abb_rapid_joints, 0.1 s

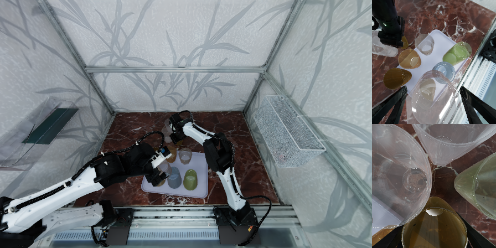R joints 35 133 109 -46 1 -1, 438 -8 55, 29 19 -94, 57 -82 1, 71. L joints -54 66 59 -46 0 1, 179 53 208, 33 -49 -81, -82 -57 0, 95. Camera -48 -59 799, 64 0 -77, 0 -100 0
T_ROB_R: MoveAbsJ [34.7,132.6,108.7,-45.7,0.7,-0.5], vmax, fine, tool0;
T_ROB_R: g_MoveTo 71.0;
T_ROB_L: MoveAbsJ [-54.0,66.2,59.0,-45.6,0.2,0.9], vmax, fine, tool0;
T_ROB_L: g_MoveTo 94.7;

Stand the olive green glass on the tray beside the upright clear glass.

T_ROB_R: MoveAbsJ [34.7,132.4,109.0,-46.2,0.7,-0.5], vmax, fine, tool0;
T_ROB_R: g_MoveTo 57.8;
T_ROB_L: MoveAbsJ [-53.9,65.8,59.4,-46.0,0.2,0.9], vmax, fine, tool0;
T_ROB_L: g_MoveTo 94.9;
